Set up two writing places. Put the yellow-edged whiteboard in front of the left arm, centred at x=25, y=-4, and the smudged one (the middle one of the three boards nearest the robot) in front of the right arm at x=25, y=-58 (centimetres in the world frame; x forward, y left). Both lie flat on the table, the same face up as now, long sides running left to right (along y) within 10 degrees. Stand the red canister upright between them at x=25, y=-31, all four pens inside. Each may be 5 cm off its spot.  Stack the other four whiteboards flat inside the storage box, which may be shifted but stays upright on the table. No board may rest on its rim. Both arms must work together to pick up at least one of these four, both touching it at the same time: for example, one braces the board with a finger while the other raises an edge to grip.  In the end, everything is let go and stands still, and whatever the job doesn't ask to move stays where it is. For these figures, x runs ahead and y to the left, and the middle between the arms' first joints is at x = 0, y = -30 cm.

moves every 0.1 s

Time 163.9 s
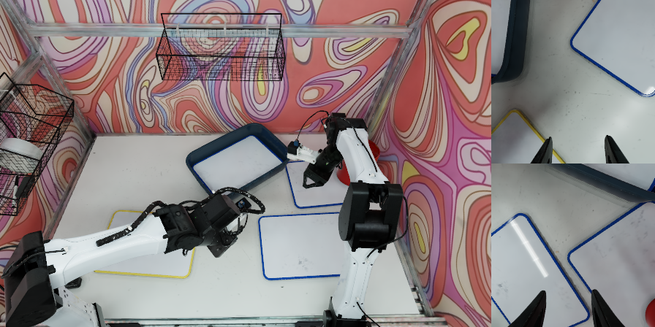C551 R549685381468594505551513585044 L486684335529587540565513425048

R521476524508515502500 L450484500499487499500
R519480522507513502500 L458485500499489499500
R519483522506513502500 L459486498500489498505
R520487522505514503500 L457488497499489499505
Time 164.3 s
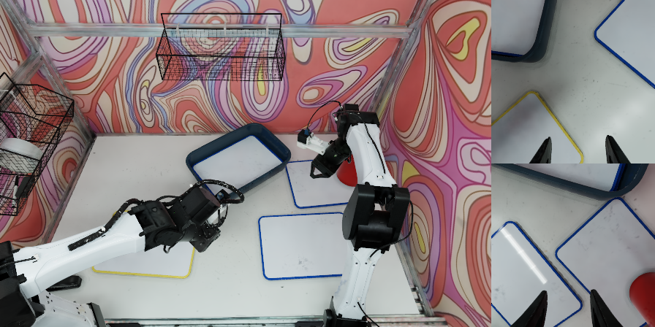C551 R555679386469594515561508579043 L474680337526587543573512433051

R523488524505516503500 L449488498498487499500
R520492522505513502500 L458488498499489499500
R520492522505513502495 L459489496499490498500
R520491524505514502495 L457492494498490499500
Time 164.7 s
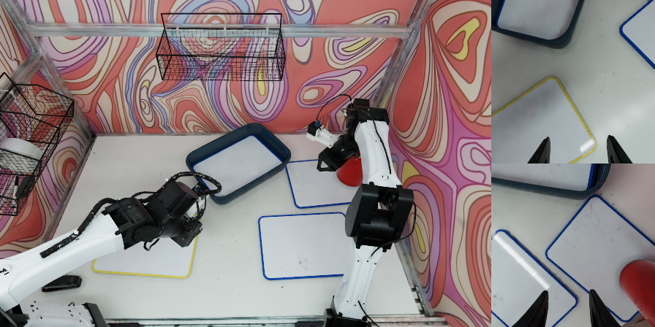C551 R561676390470593521570507571040 L462677339521586546581511443052

R524489527506516502500 L451492495498488498500
R522492523506513502500 L461492493498491498500
R522493522506514501500 L463493491498491498500
R523493523506514501500 L462495491498491498500
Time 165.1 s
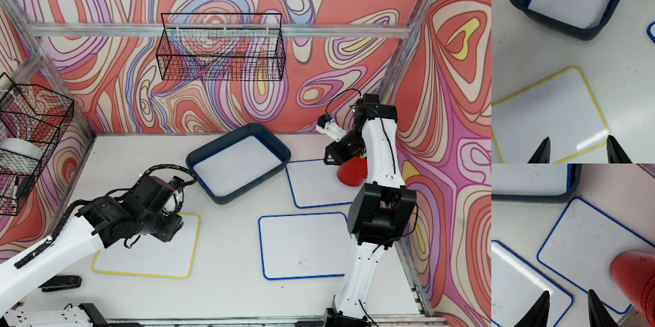C551 R566673393472592527579506561039 L449674341516586548588510454052

R526491527507516501500 L455495492497489497500
R524492525507514500500 L463495491498492497500
R525494524506514500500 L465496490498493497500
R525495526507515500500 L464498489498493498500
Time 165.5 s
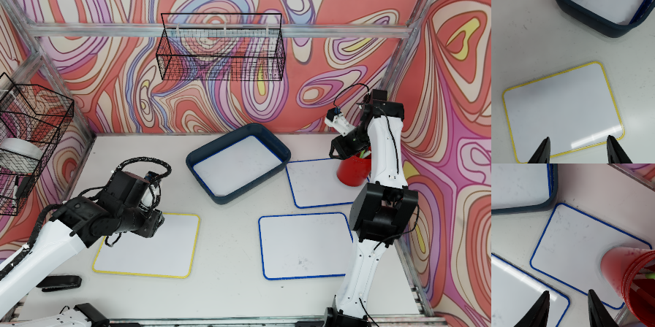C551 R571671397474591533586506551039 L436672342511586550594507466052

R528495528507516499500 L457499490497491498500
R525496524507514499500 L467498490498494498500
R526497525508515499500 L469500489498494497500
R526498525508515499500 L468503488498494497500
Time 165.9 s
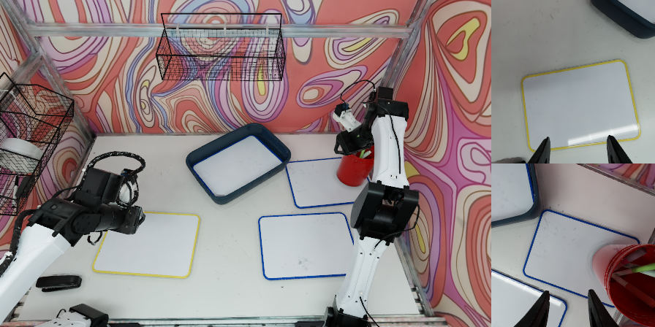C551 R576670401478590538592506540039 L423671343506586550598506479052

R527499526508516499500 L463504488498492496500
R525500524508514498500 L471502488499494497500
R523503523508513498500 L480504488500496497500
R520505521508512498500 L486507488500497497500
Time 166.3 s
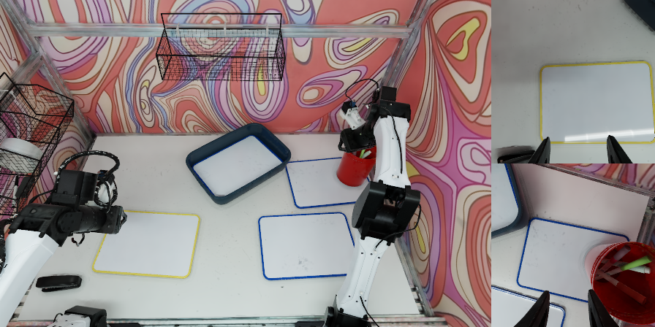C551 R580672404482589541595506529039 L411672342501587549600504491052

R518505519507511498500 L488508488500497497500
R518498518508510497500 L491505491501497497500
R517491518510509497500 L494503493502498497500
R516491516510508497500 L495502494502499497500
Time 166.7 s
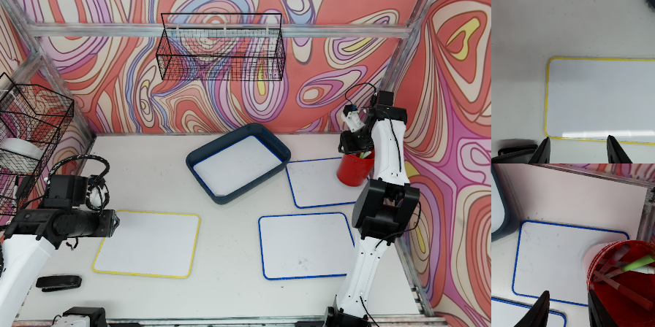C551 R582676406484589542597507522039 L406675340498588548600503497052

R515491514509507497500 L496501495502499497500
R515486514510507496500 L497501495503500497500
R515485513510507496500 L499502495503500497500
R514485512510506496500 L500503495503500498500
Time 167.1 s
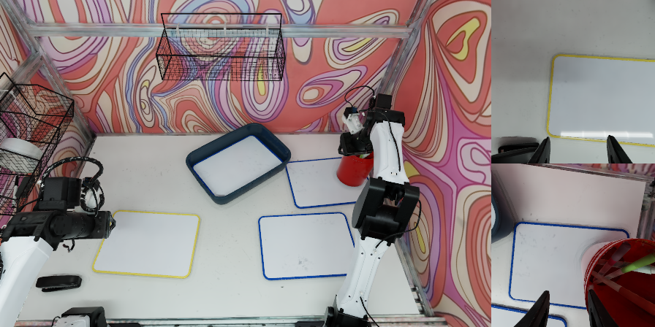C551 R583679406486590542598507518039 L404676339498588547600502501052

R513483512510505496500 L502500496503500498500
R513480512510504496500 L503499497503501498500
R512479512510503496500 L503498497503501498500
R511480511510503496500 L504498497503501498500
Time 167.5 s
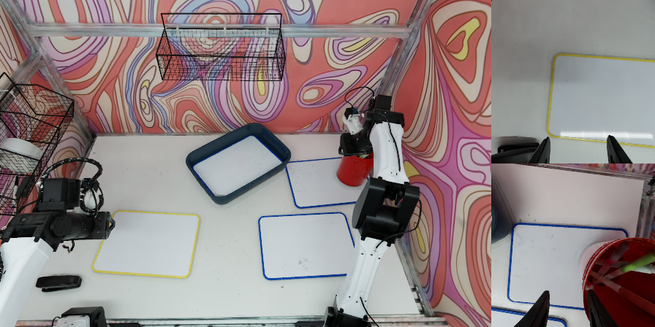C551 R583679407487589543598506517039 L403676339497588547600502502052

R511480511510503496500 L504498497503502498500
R510482510509503497500 L504498497503502498500
R508487508506502498500 L504498497502501498500
R504495505503501499500 L503499499
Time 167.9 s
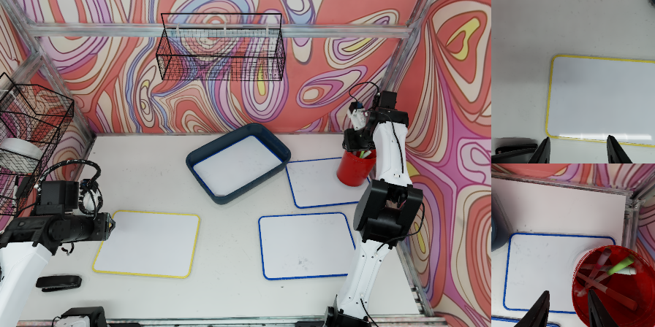C551 R586674409491586550599502514039 L404676338499587550600501501052

R501500503
R500500502
hold
hold
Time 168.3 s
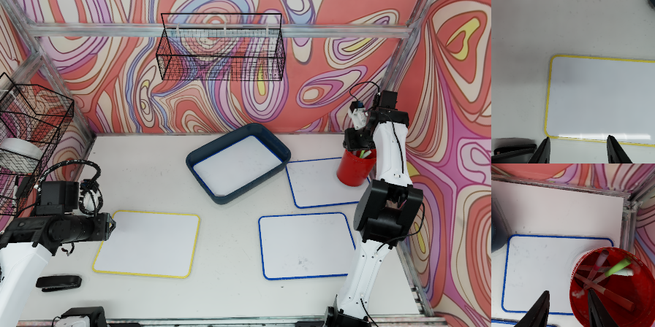C551 R586674409491586551599502514039 L404676338500587550600500500052

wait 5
R499503500
R499503500
R499503499
R499503499
R499503499
R499503499
R499503499
R499503499
R500508499
R500514498
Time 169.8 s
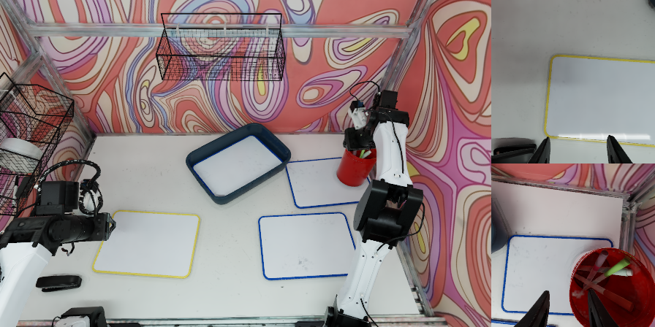C551 R586674409491586551599502514039 L404676338500587550600500501052

R500522498
R500524499
R501514502504500499500
R502503505506500498500
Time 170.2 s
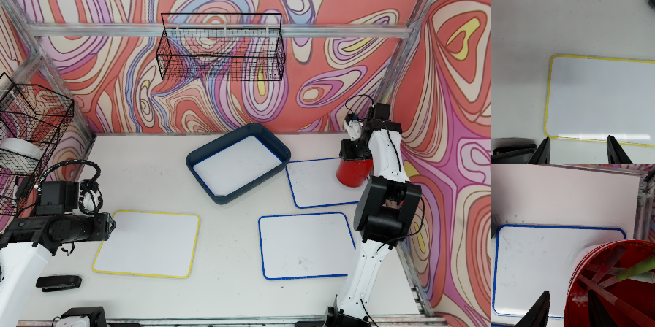C551 R586686408490588546599504514039 L404676338500587550600500501052

R502492505506500498490
R501489503505500499490
R501489501504500499480
R500489500504500499485
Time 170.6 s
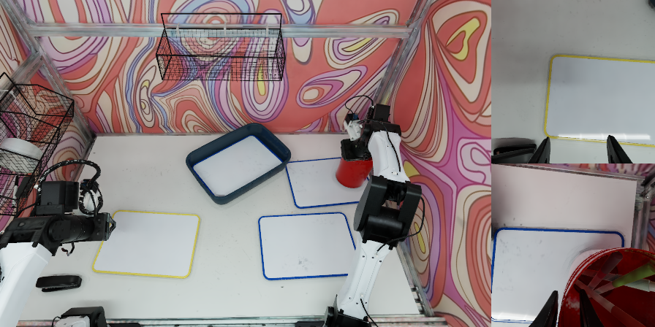C551 R586686409491587548599503514022 L404676338500587550600500501052

R500489500503500499484
R500489499503500499491
R497485497503498499490
R493480496503496499493
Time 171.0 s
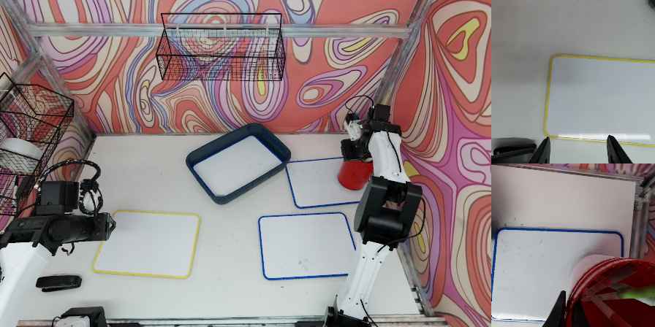C551 R586685408491587548599503514008 L404676338500587549600500501052

R478468487504492499493
R463459479506488499493
R455462474506487499493
R451469475505487499493
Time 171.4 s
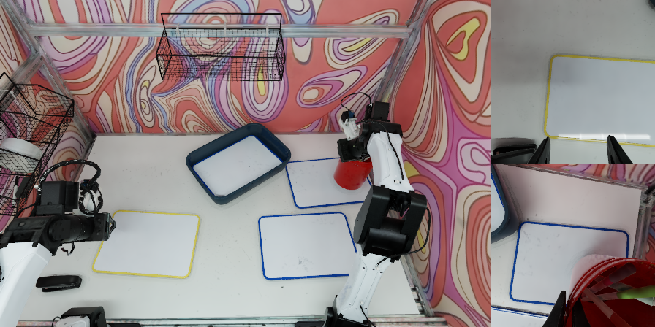C551 R577675401488585550598501521008 L404676338500587549600500501052

R454480478504488499493
R469491485502491499493
R471495485502492500493
R469493484503493500493
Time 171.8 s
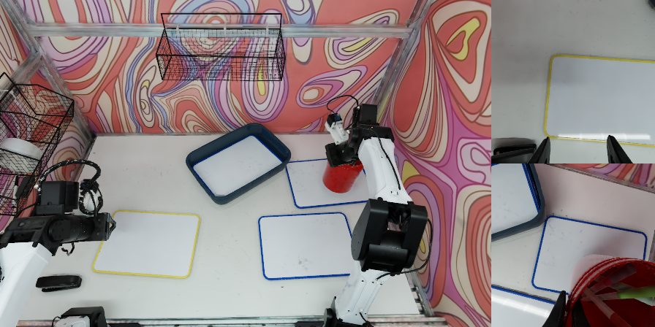C551 R566673394483586549596502529008 L404676338500587549600500501052

R463491480503492499493
R468487487504493499493
R470487488505494499493
R471492486504495500493
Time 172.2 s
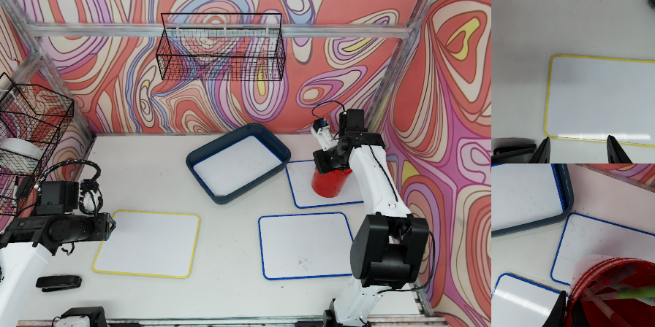C551 R555671387479585548593501538007 L404676338500587549600500501052

R466496481502495500493
R471494487503496500493
R472493488504497499493
R472494486504497499493
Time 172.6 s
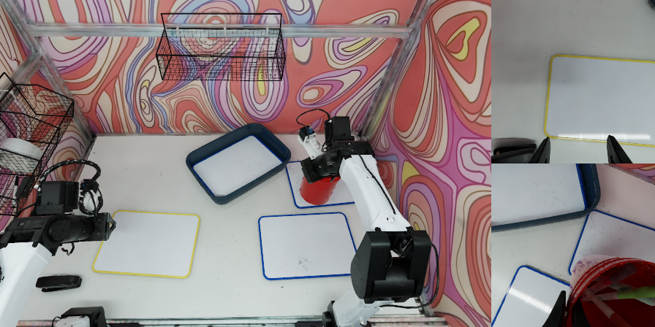C551 R545671379476585546590502543007 L404676338500587549600500501052

R467495482503496499493
R473494488503497500493
R473494488504498500493
R472497486503498500493
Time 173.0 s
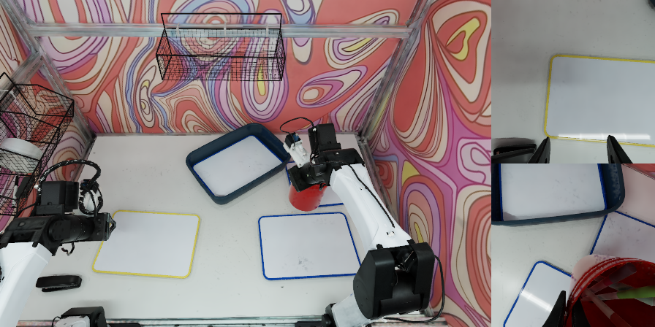C551 R535671372473585545587502549007 L404676338500587549600500501052

R466498482503497500493
R472496488503497500493
R473495489504498500493
R472496488503498500493
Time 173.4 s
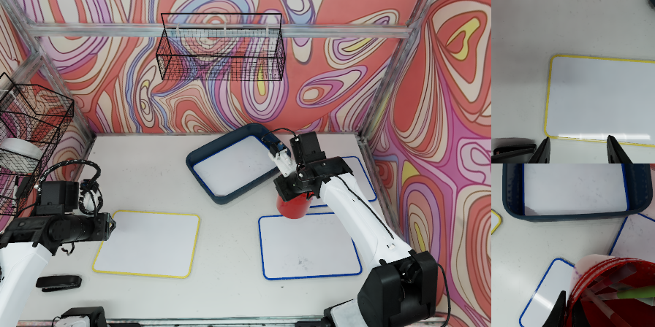C551 R524671365470585543584502554007 L404676338500587549600500501052

R467498483503497500493
R473497487503498500493
R473498488503499500493
R472498488503499500493
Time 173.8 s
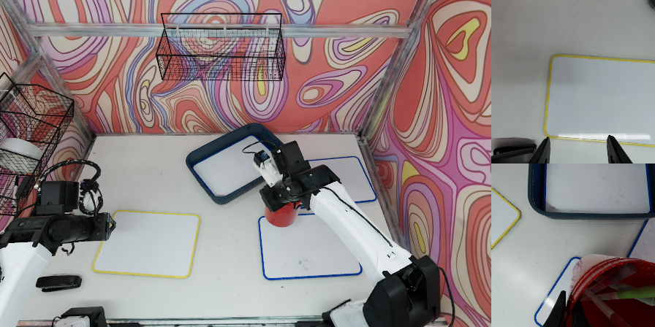C551 R514672358468585541581502559007 L404676338500587549600500501052

R466499483503498500493
R473498488503499501493
R474498488503499501493
R472499488503499501493
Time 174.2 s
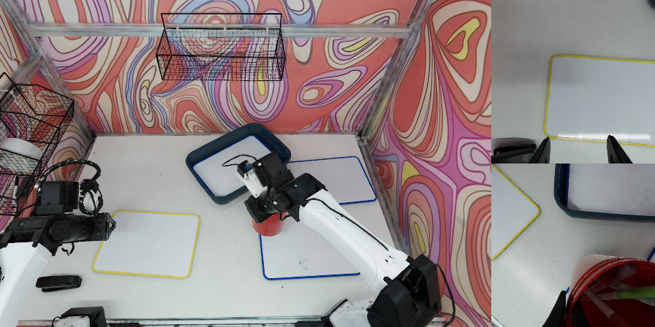C551 R504673351466586538577503563007 L404676338500587549600500501052

R466501484503498500493
R471500487503498501493
R472502488503499500493
R472505488502499500493
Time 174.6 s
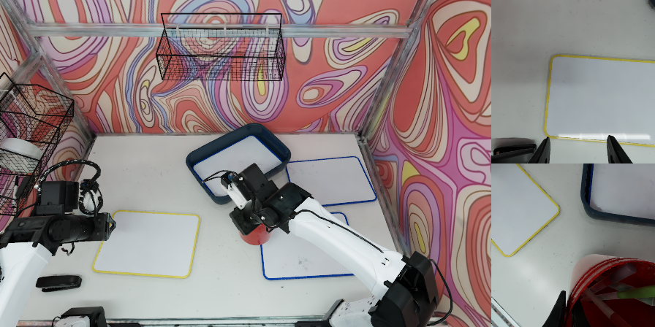C551 R495673343463586536573503568007 L404676338500587549600500501052

R467507485502498499493
R471508489
R473510492502498499493
R476509495502499499493
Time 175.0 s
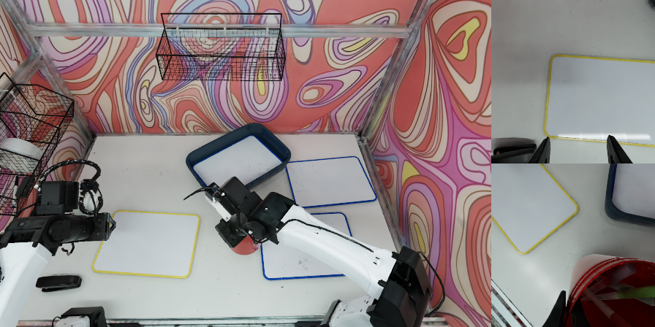C551 R486675336462586533569503572007 L404676338500587549600500501052

R475509494503498500493
R477509495502498500493
R480507498502499500493
R484507500503499499493
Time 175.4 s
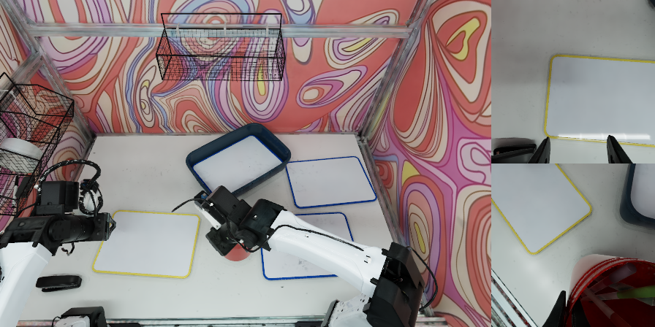C551 R481677332460586531566503575007 L404676338500587549600500501052

R486506501
R486505502503499500493
R487505503
R487507503502499500493
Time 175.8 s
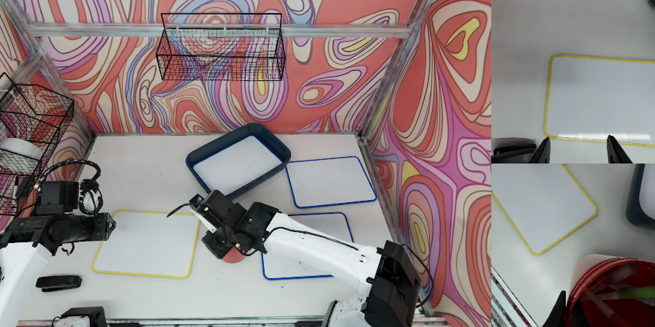C551 R478678331459586531564503576007 L404676338500587549600500501052

R487508501
R489507502
R491506503
R493505504
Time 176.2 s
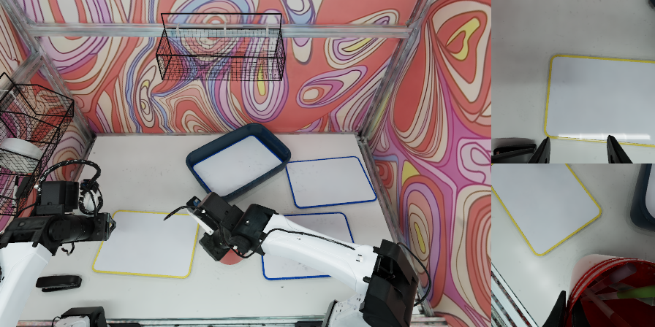C551 R477679330459586530564503577007 L404676338500587549600500501052

R494505505
R495504504
R497501503
R498499502
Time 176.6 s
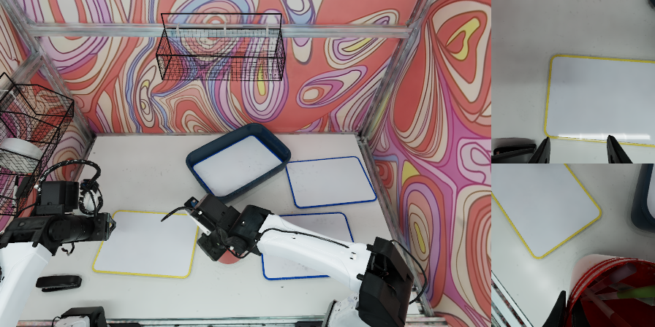C551 R476680331460586531564502577007 L404676338500587549600500501052

R500499501
R500499501
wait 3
R500502500
R500505500
R500511500
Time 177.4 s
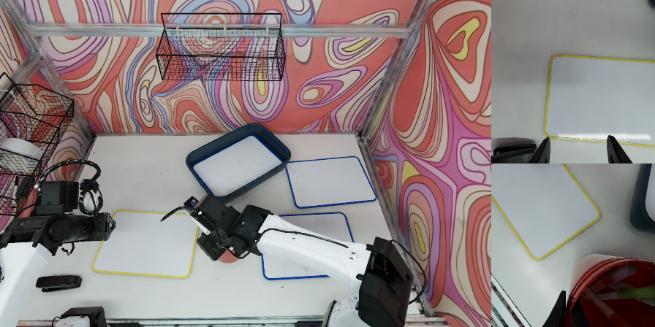C551 R475680332459586532564502577007 L404676338500587549600500501052

R500517500
R501518499
R500514500
R499506501501499500509
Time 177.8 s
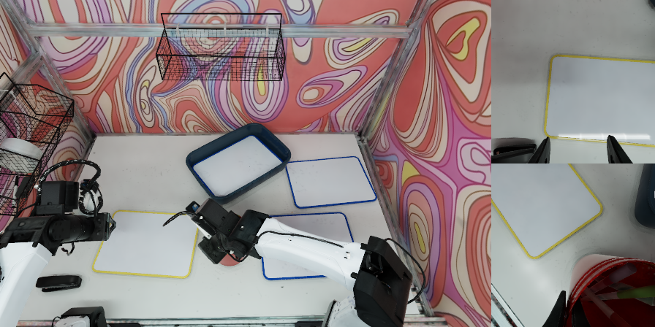C551 R476685331460586532564501577007 L404676338500587549600500501052

R498502501
R499500500501499500514
R500500500500499500512
R501500499500499500517
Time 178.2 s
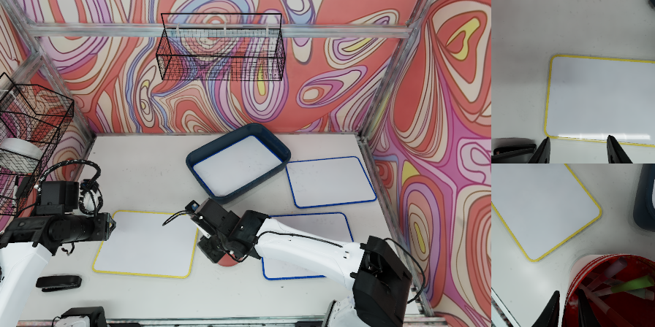C551 R475685332459585533564501576021 L404676338500587549600500501052

R501500498499499500510
R502491498499499499506
R502483497
R502471497
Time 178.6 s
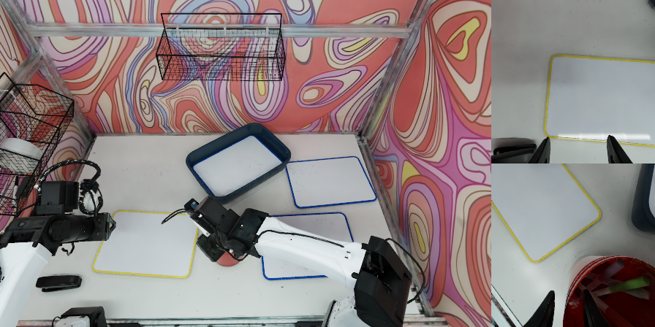C551 R474682332459585533564501576029 L404676338500587549600500501052

R503464497
R506474495498499498500
R508487494498499497500
R510500493497499495500
